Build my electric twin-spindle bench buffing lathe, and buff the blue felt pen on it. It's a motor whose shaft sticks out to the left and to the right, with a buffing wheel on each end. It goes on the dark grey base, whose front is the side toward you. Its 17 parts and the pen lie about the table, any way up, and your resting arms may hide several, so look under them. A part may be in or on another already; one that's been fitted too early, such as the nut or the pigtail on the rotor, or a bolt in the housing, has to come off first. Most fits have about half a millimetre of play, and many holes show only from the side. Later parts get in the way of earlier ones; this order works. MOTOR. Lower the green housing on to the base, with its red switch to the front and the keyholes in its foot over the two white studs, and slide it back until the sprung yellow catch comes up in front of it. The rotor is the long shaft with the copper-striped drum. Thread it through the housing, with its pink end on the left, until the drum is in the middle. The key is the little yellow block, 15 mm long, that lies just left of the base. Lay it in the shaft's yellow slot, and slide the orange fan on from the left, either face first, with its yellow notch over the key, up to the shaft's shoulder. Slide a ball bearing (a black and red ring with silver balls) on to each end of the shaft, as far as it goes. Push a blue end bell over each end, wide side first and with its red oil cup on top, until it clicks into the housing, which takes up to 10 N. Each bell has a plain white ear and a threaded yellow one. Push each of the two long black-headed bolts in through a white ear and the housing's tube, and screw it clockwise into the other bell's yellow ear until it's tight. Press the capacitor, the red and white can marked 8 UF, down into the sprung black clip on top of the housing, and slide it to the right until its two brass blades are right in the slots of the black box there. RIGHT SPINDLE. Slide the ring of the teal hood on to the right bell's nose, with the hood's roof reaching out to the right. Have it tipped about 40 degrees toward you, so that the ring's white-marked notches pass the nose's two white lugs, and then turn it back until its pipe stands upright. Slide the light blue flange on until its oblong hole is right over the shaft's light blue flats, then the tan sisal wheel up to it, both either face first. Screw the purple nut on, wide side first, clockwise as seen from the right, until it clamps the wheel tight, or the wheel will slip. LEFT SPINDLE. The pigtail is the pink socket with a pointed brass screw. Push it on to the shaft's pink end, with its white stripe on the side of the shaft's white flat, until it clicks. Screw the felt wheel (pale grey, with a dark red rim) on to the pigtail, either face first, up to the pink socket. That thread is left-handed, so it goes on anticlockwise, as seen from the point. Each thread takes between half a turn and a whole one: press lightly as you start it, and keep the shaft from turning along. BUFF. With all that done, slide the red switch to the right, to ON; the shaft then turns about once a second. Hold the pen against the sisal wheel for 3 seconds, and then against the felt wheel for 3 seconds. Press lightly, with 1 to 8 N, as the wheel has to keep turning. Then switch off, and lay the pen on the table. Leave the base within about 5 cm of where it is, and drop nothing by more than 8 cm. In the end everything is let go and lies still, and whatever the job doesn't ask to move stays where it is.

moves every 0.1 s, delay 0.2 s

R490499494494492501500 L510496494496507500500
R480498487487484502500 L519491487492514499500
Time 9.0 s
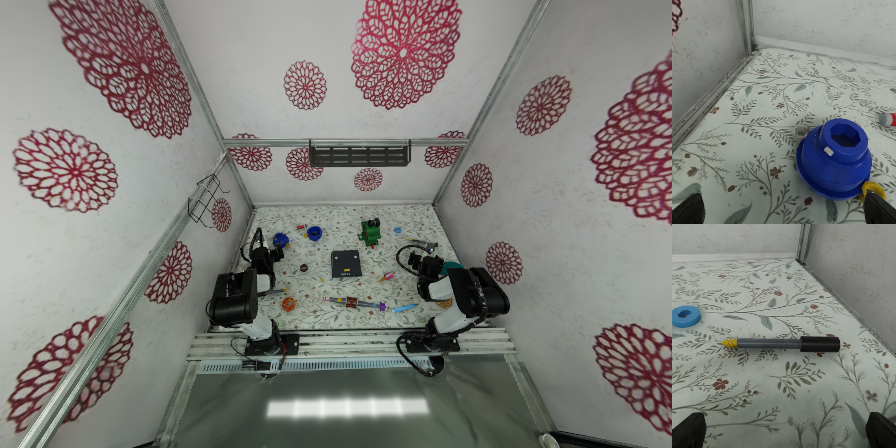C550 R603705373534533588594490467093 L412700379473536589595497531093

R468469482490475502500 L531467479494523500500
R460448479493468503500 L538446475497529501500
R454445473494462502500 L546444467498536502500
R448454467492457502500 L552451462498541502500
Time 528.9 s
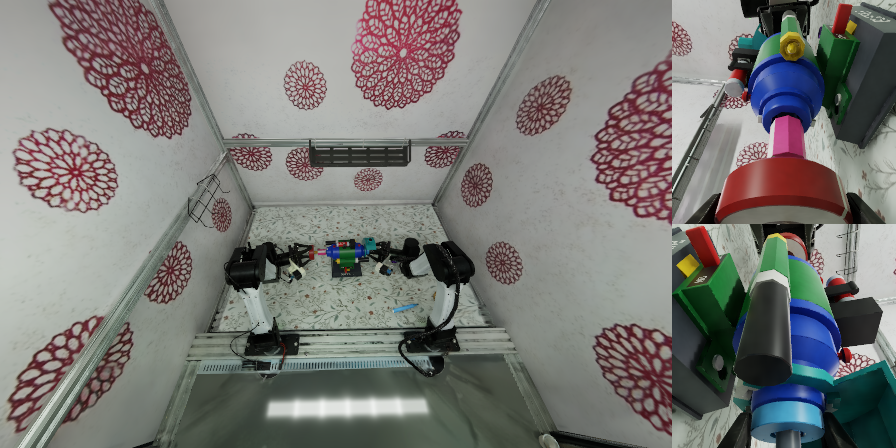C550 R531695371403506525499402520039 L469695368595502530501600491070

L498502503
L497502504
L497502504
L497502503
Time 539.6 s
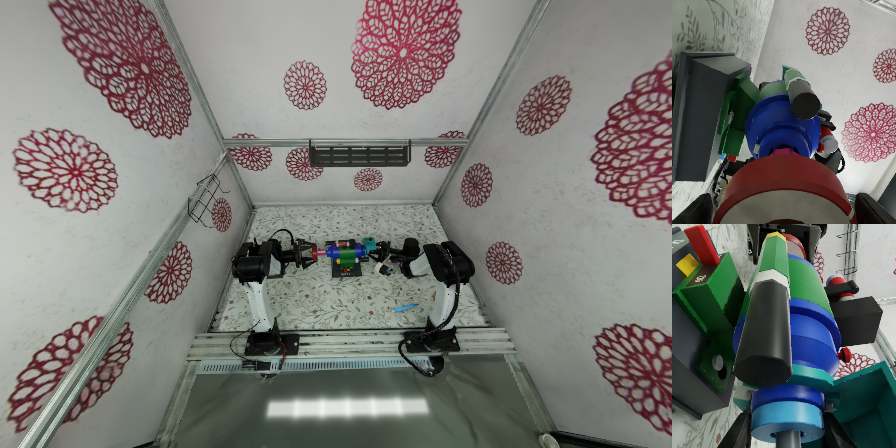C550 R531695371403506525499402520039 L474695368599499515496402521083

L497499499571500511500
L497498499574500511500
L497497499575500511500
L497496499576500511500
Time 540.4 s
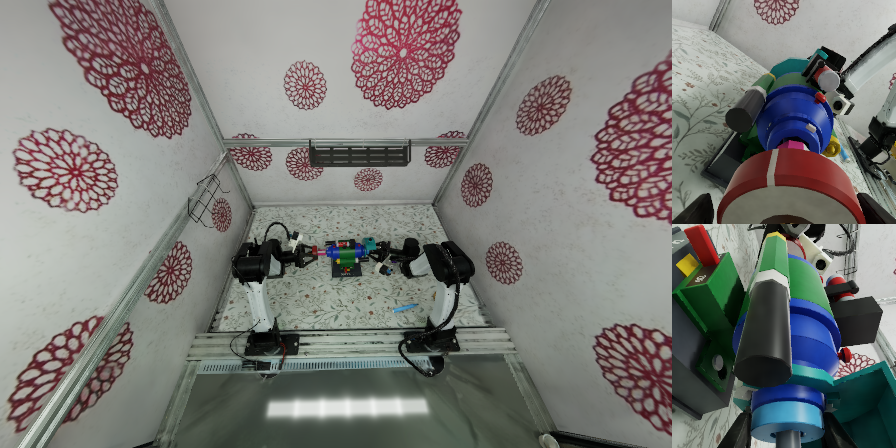C550 R531695371403506525499402520039 L474696368599500515514460409083

L497497499578500511500
L497498499577500511500
L497499499576500511500
L497499499576500511500
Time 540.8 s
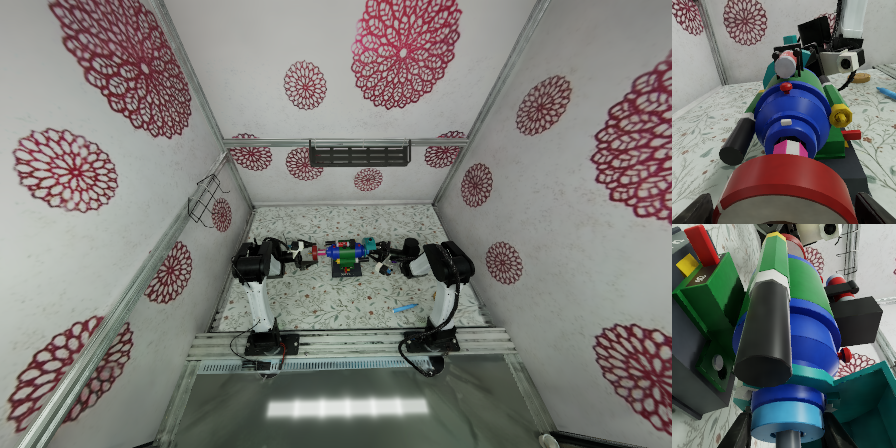C550 R531695371403506525499402520039 L473695368599500515515533407083

L497500499576500511500
L497500499575500511500
L497501499575500511500
L497501499574500511500
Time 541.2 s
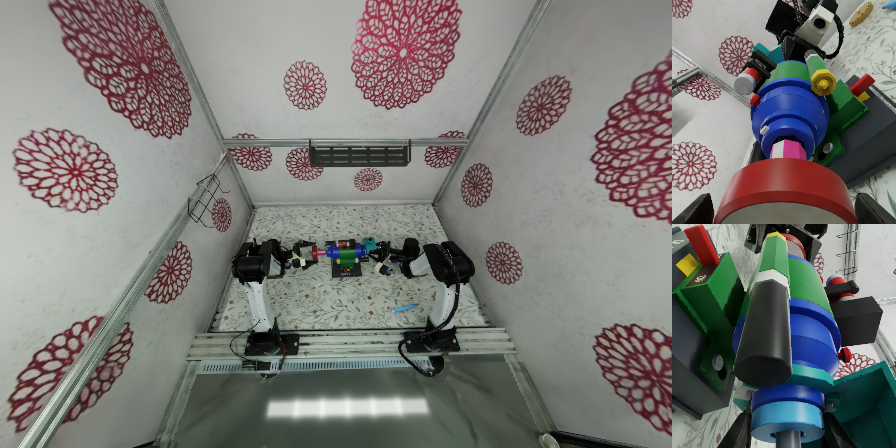C550 R531695371403506525499402520039 L473695368599500516508589454083

L497501499553500508500
L497501499532500505500
L497501499515500503500
L497501499505500501500
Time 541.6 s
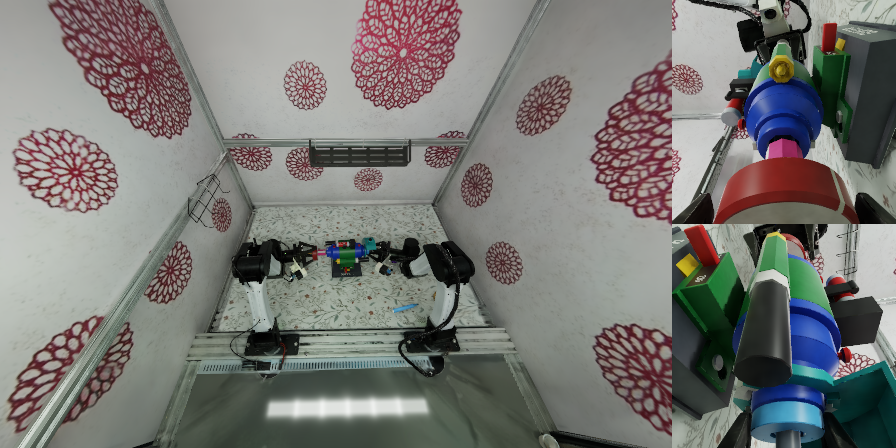C550 R531695371403506525499402520039 L473695368599500516498599513083

L497500499
L497498499
L497498499
L498498499
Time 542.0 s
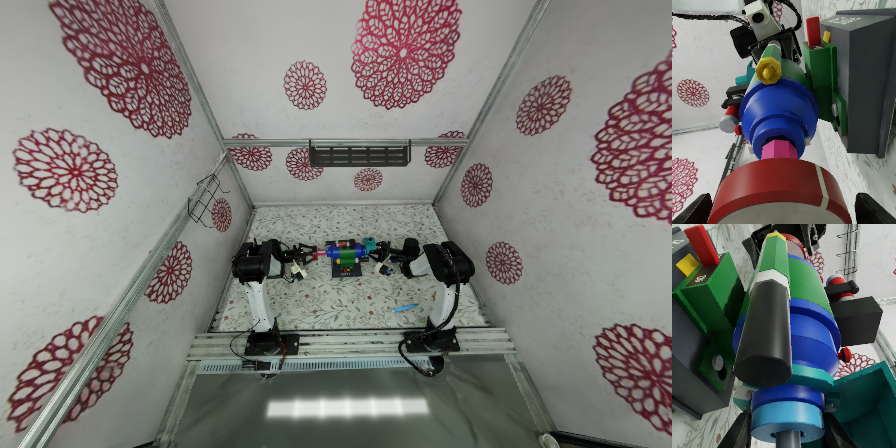C550 R531695371403506525499402520039 L473696368599500516497598519083

L499497498
L500497498
L500497499
L500497499
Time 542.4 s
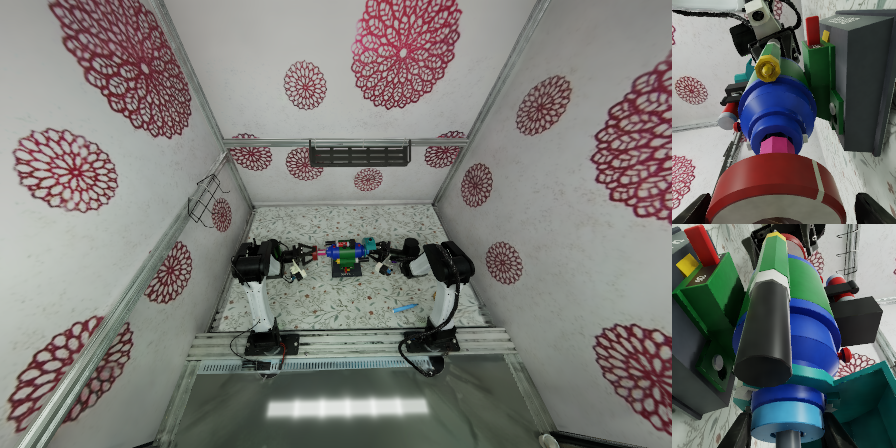C550 R531695371403506525499402520039 L473696368599500516497598517083

hold
hold
hold
hold
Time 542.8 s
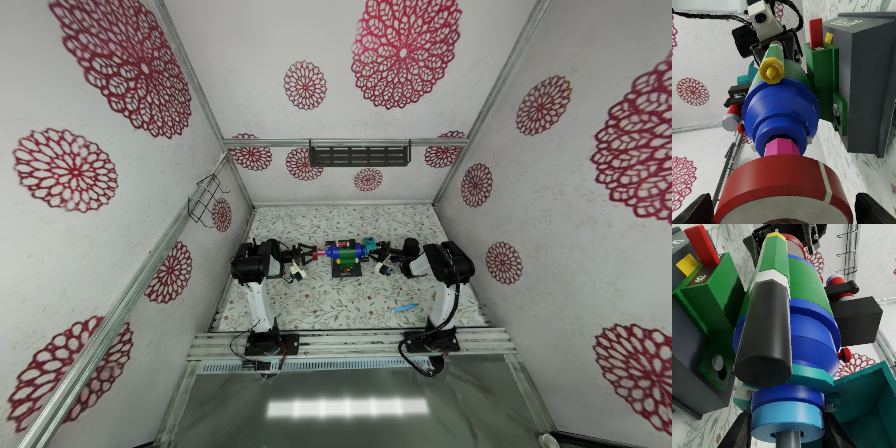C550 R531695371403506525499402520039 L473695367599500516497598517083

hold
L500501501500500500495
L500500501500500500495
L500500501501500500495
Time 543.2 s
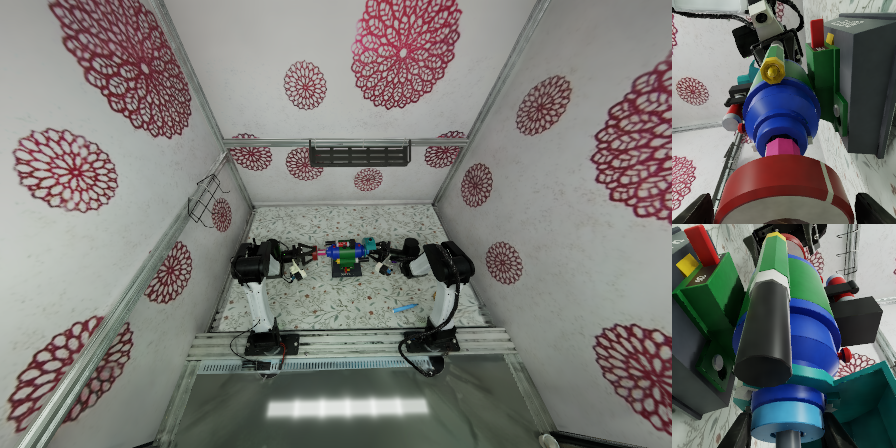C550 R531695371403506525499402520039 L473695367599500516498599517081

L500500501501500500495
L500500501501500500495
L500500500501500501495
L500501501501500501495
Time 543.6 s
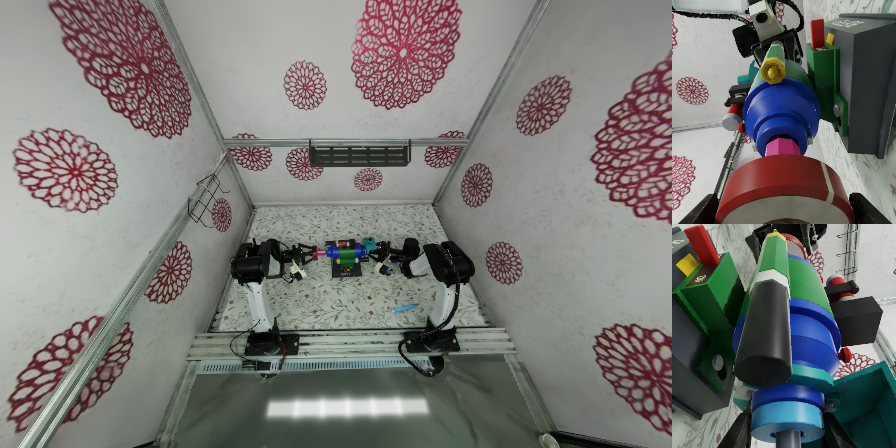C550 R531695371403506525499402520039 L473695367599500516498599516074

L500500501501500500495
L500500501500500500495
L500500501500500500495
L500500501500500500495
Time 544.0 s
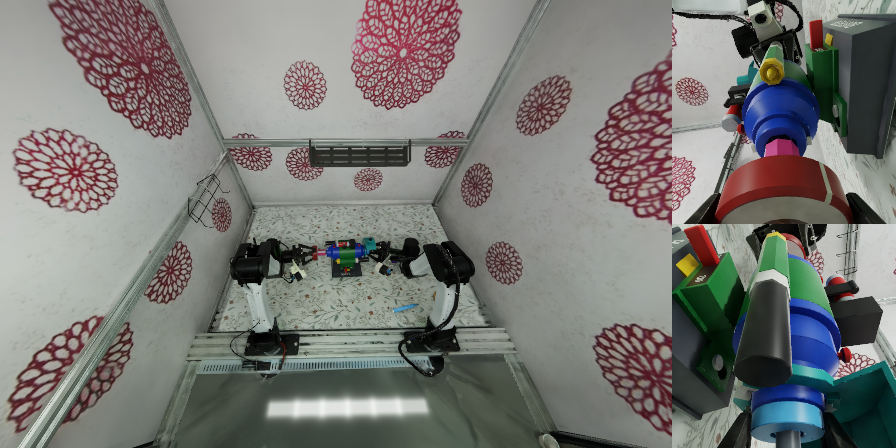C550 R531695371403506525499402520039 L473695367599500516497599517070

L500500501500500500509
hold
hold
hold
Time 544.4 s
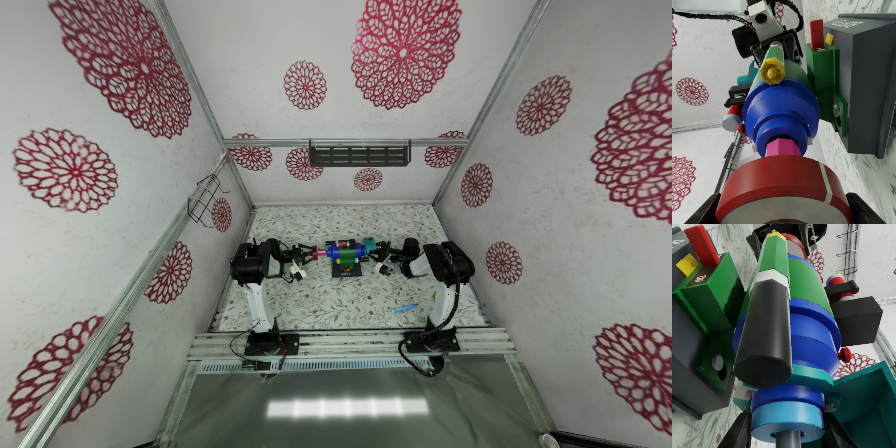C550 R531695371403506525499402520039 L473695367599500516497599517070

L501500501480500497500
L503500501459500494500
L503500500441500492500
L503500500432500490500
L503500501427500490500
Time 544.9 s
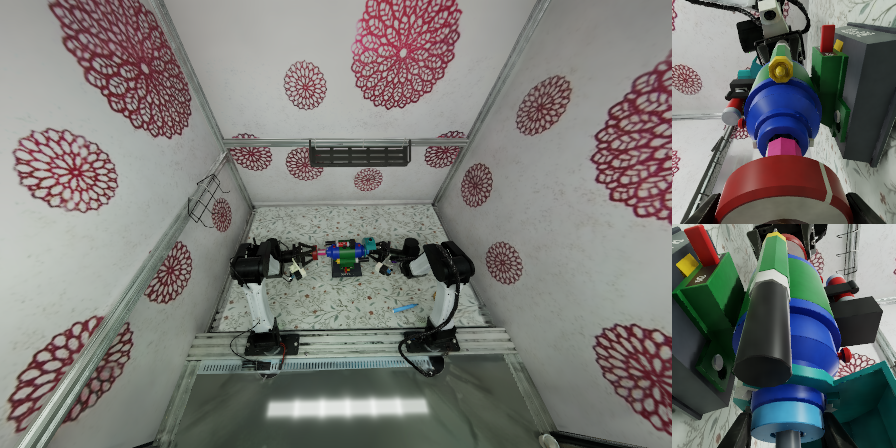C550 R531695371403506525499402520039 L473695367599500515501600491070

L503500502424500489500
L503500502424499489500
L503501502422499489500
L503502501421499489500
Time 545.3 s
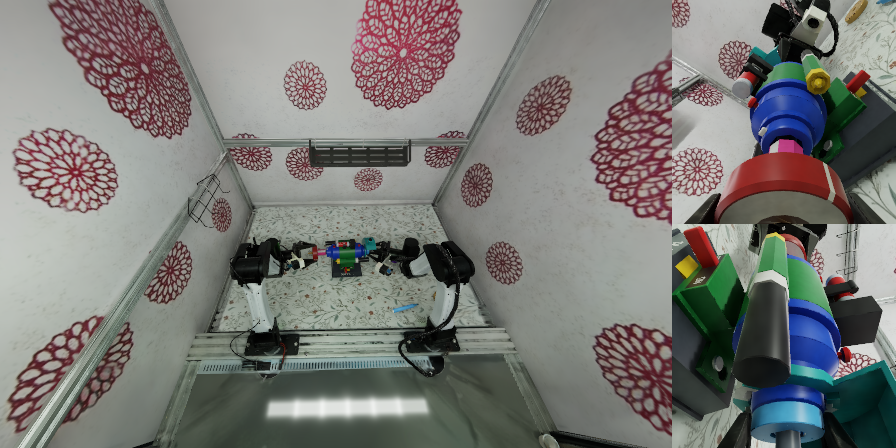C550 R531695371403507525499403522039 L473695367599500515510571431070

L503503502420499489500
L503504502419499489500
L503505502418499489500
L503505502417499489500
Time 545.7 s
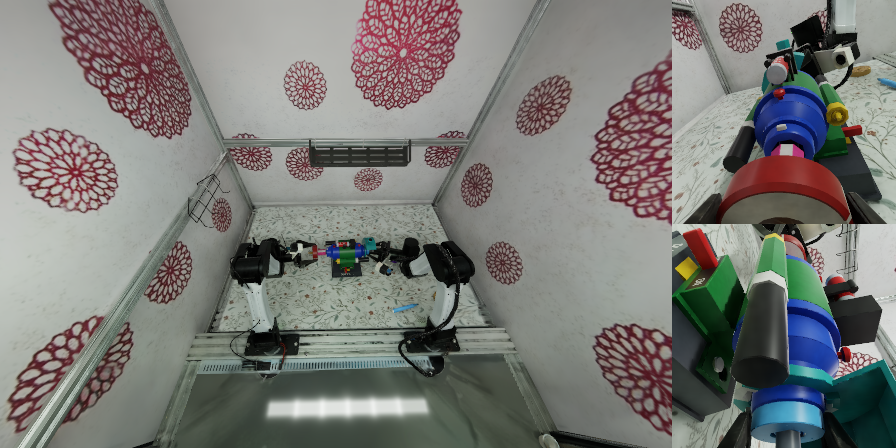C550 R531695371403506525499403522039 L473694367599500514514509401071

L503506501417499489500
L503507500416500489500
L503507499416500489500
L503507498416501488500
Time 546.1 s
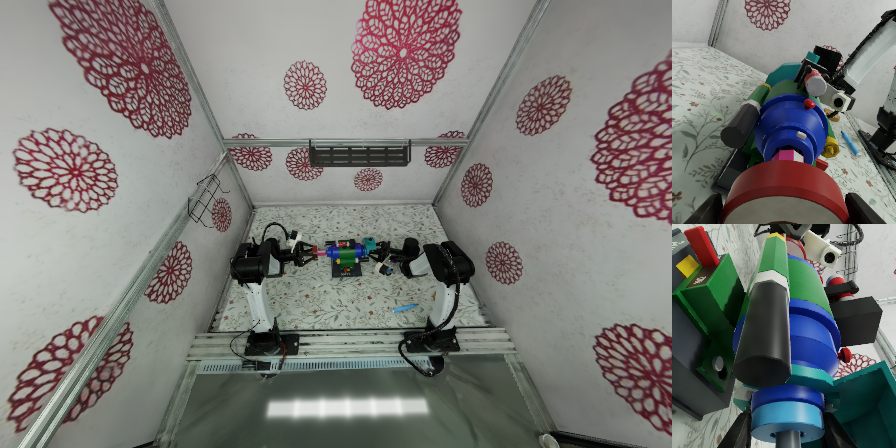C550 R531695371403507525499402521039 L473694368599500516512441420071

L504506497416501488500
L504505496417501488500
L504505494419503488500
L505504491442504491500
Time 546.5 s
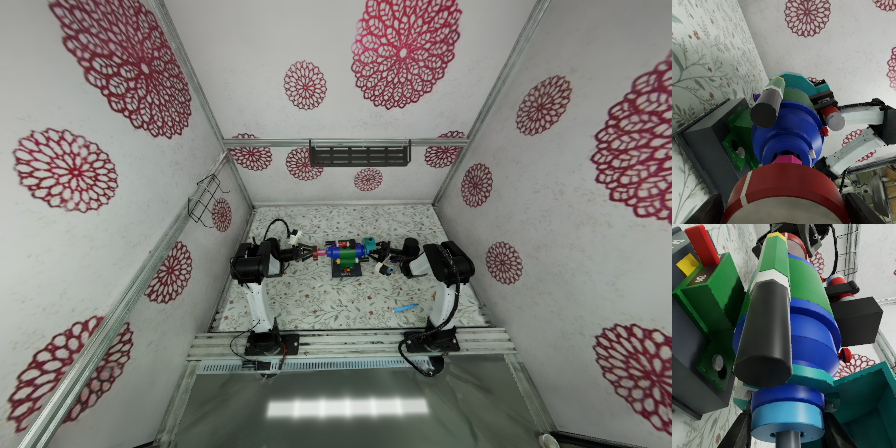C550 R531695371403507525499402520039 L472694370598500519503401484070

L505502489464505494500
L505500490481505496500
L505499490489505497500
L505499490493505498500
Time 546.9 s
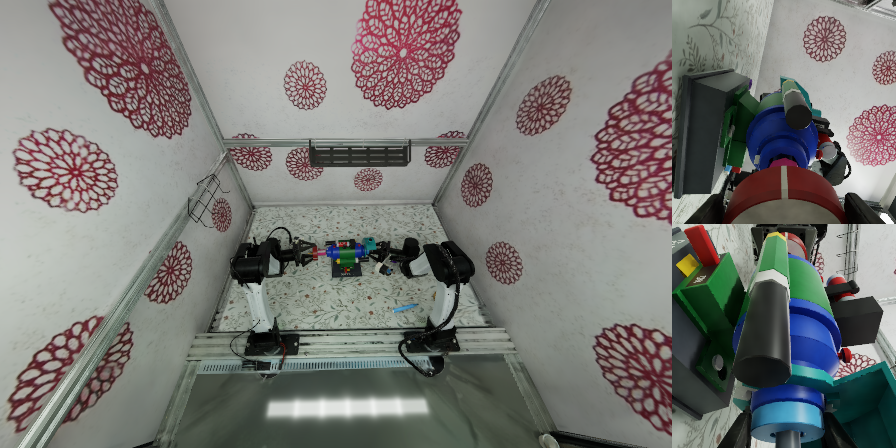C550 R531695371403507525499402521039 L472695370598501520495404528070

L505499490496505499500
L505499490499505499500
L504499491500505499500
L504499491500504500500
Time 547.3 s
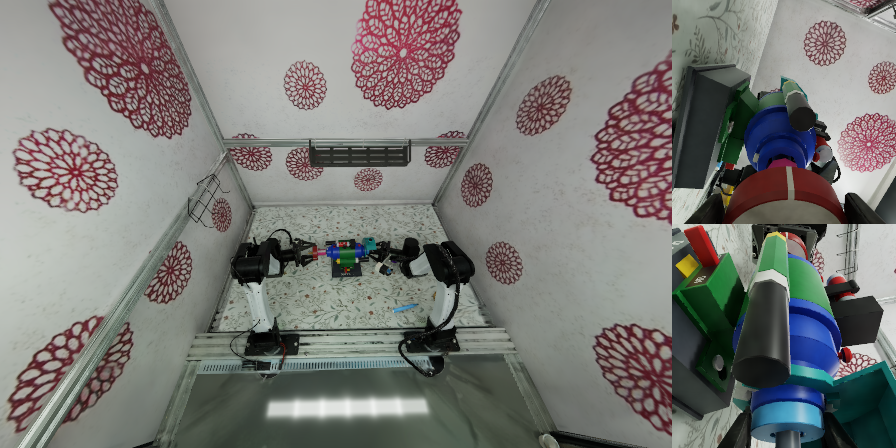C550 R531695371403507525499402521039 L472696370598500520493406534070

L504499492501504500500
L504499492501504500500
L504499492501504500500
L504498493502504500500
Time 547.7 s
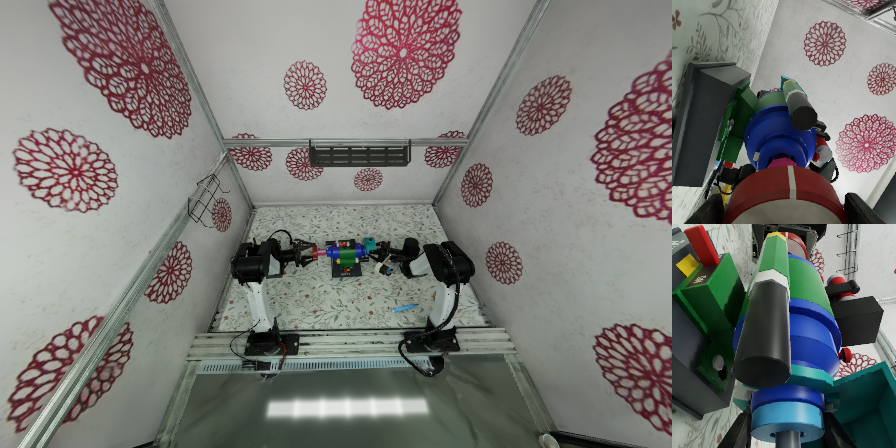C550 R531695371403507525499402521039 L472696370598500520493407535070

L503499493501504500500
L503499493501504500500
L503499493501504500500
L503499493501504500500
L503499493501504500500
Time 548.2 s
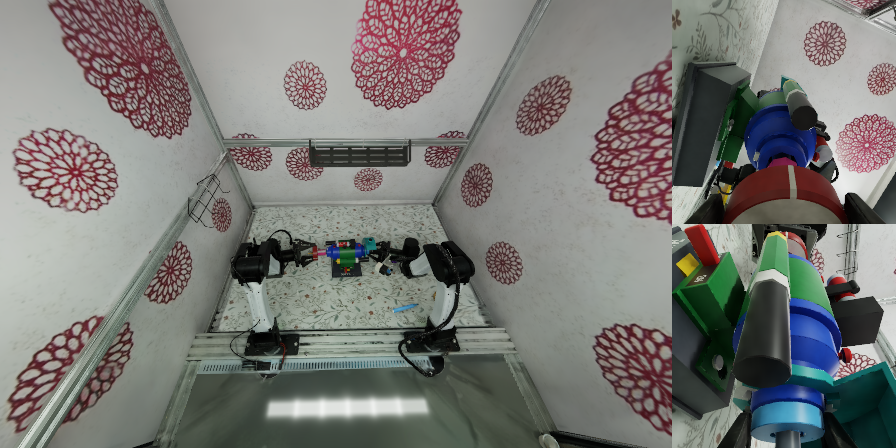C550 R531695371403507525499402520039 L472696370598500520493407535070

L503499493501504500500
L503499493501504500500
L503499493501504500514
L503499493501504500512
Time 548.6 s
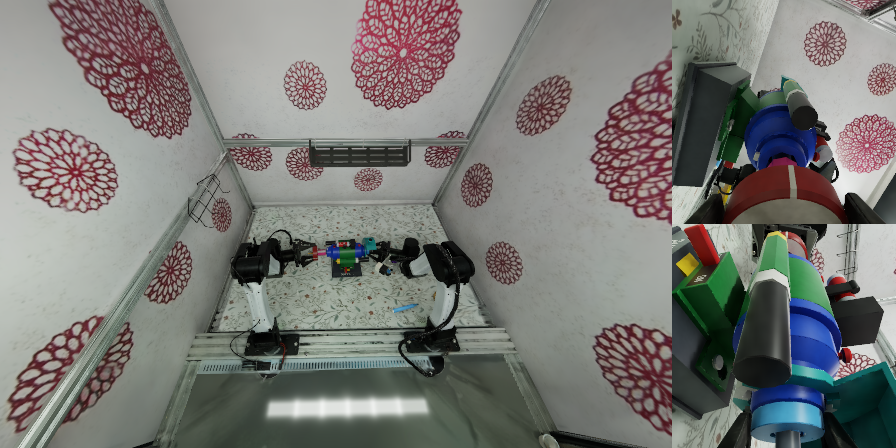C550 R531695371404507525499402520039 L472696370598500520493407535070

L500499499502501500507
L491500511502494500500
L490501515502492501500
L492501516501492501500
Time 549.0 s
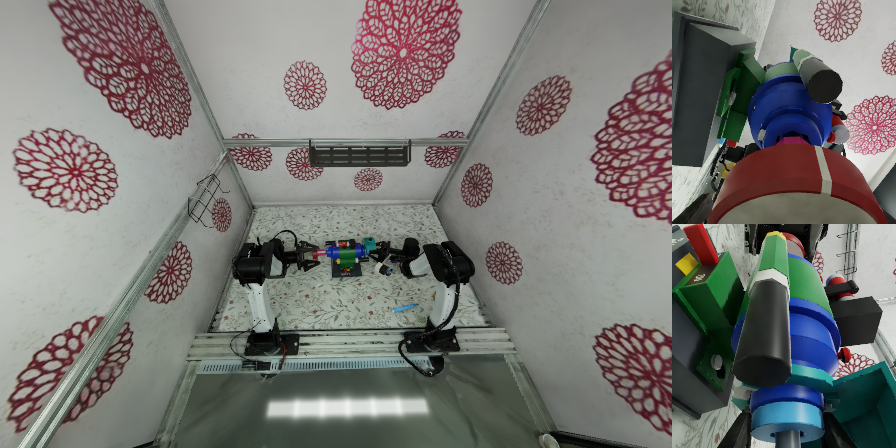C550 R531695372404506526499402520039 L476695363600499508496407535082

L496503513501493501500
L498503510501495501500
L491513506506495502500
L484523502511494503500
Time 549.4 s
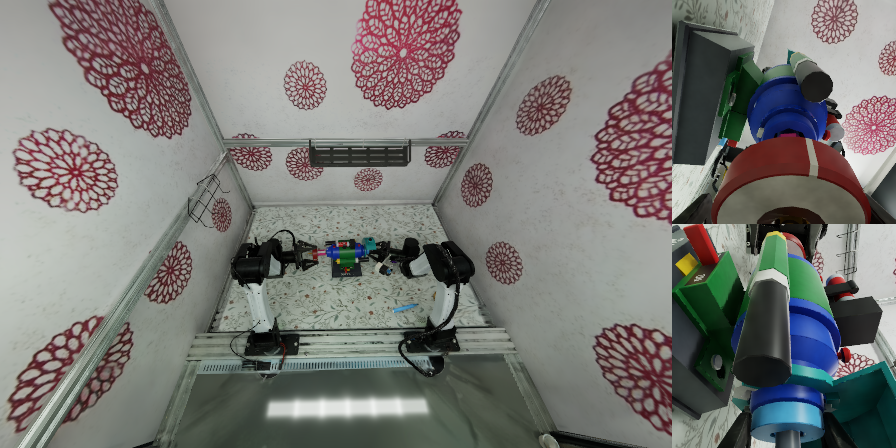C550 R531695372404506526499402520039 L474695364600499509496406534082

L478510506503494502500
L477496507492495501500
L486493504489498500500
L492493502492499501500
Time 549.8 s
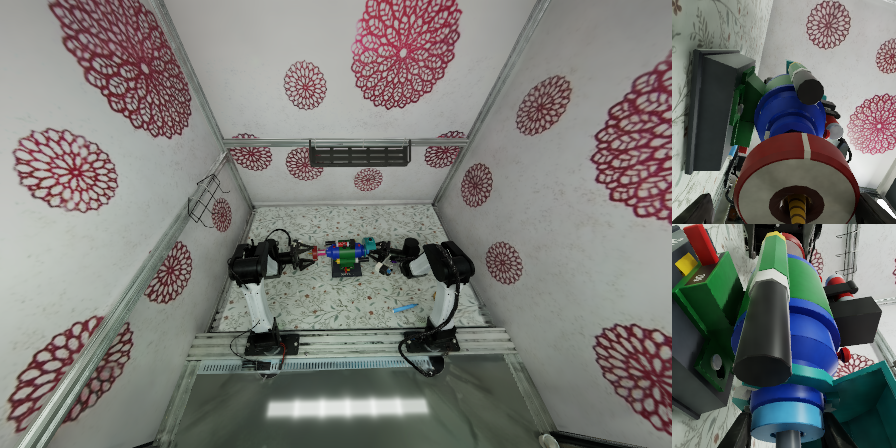C550 R531695371404506525499402519039 L469697366599499516495404528082

L499498499495502501500
L501501498496502501500
L501499499
L501498499
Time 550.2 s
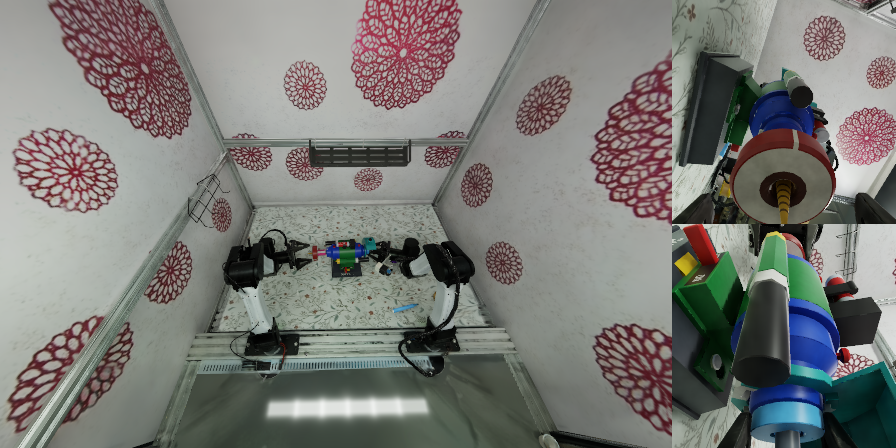C550 R531695371404506526499402520039 L466696367598500518493407535082

L500497499
hold
L500501498
hold
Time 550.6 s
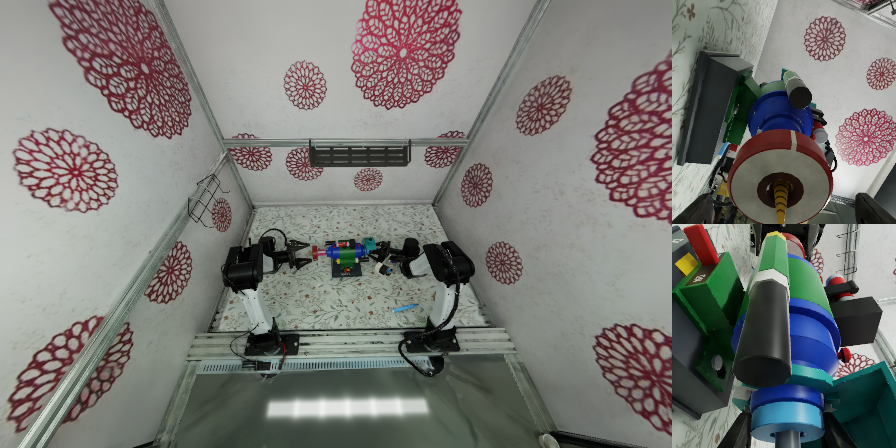C550 R531695371404506526499402520039 L466695367598500518494406534082

hold
hold
hold
hold
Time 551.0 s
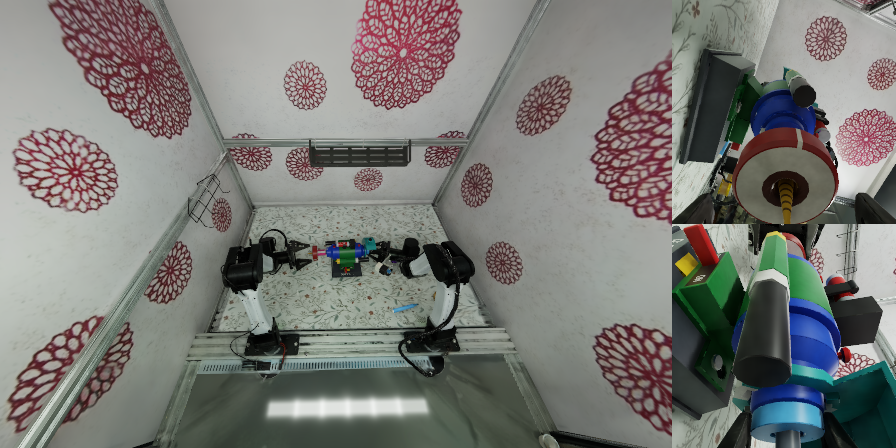C550 R531695371404506526499402520039 L466696367598500518494407535083

L499498500501499499495
L497499500501498499495
L498499500501498499495
L499500498500498499495
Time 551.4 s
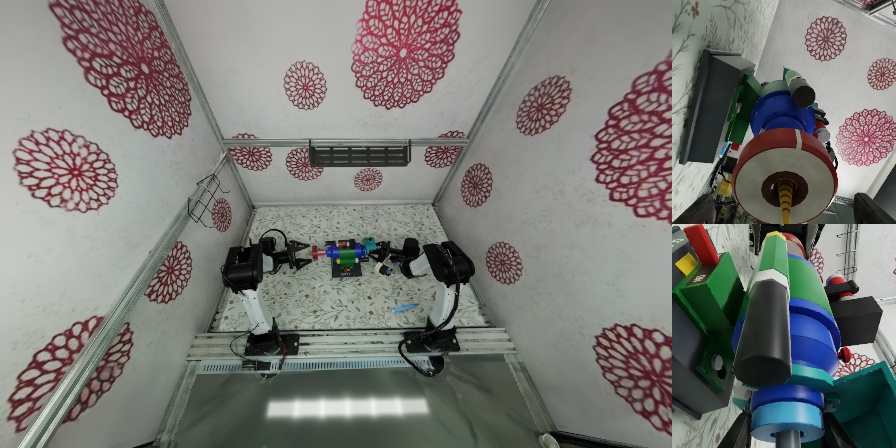C550 R531695371404506526499402520039 L466695367598500518494406534078

L499503497499498498495
L499504498499498498495
L499506499498498499495
L499508499497499499495
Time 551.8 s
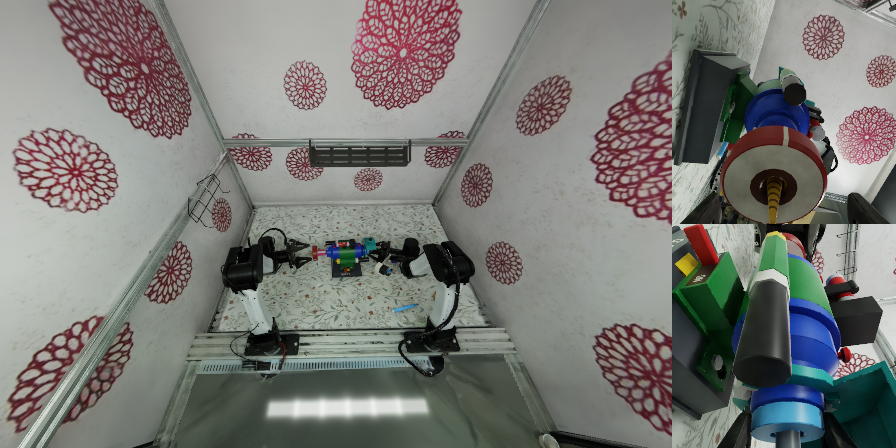C550 R531695371404506526499402520039 L466693367598500518494405532072

L499508499497499499495
L499504500499499499495
L499503500499499499495
L500502500499499499495
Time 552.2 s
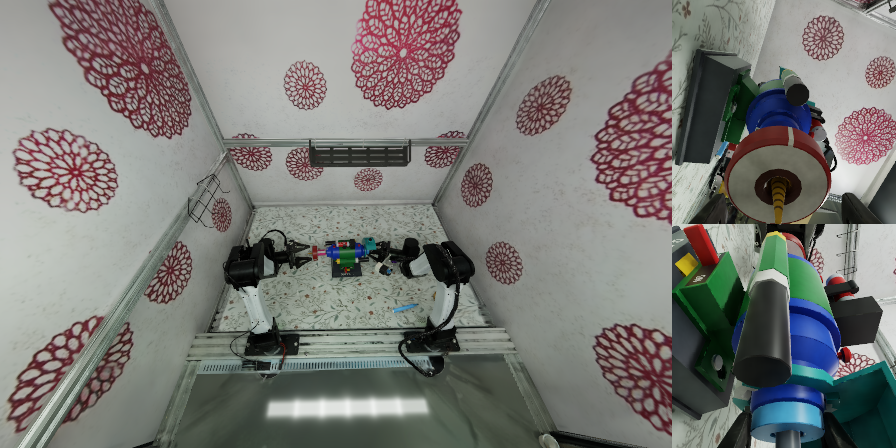C550 R531695371404506526499402520039 L466695367598499519493406533065

L500501500500499500495
L500501500500499500495
L500500501500499500495
L500501501500499500495
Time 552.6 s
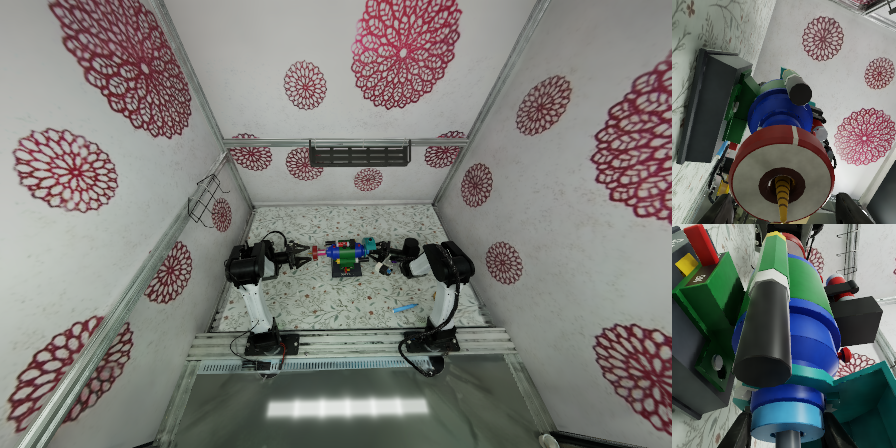C550 R531695371404506526499402520039 L466695366598499519493406534058

L500502501499499500495
L500502501499499500495
L500501501499499500495
L500501502500499500495
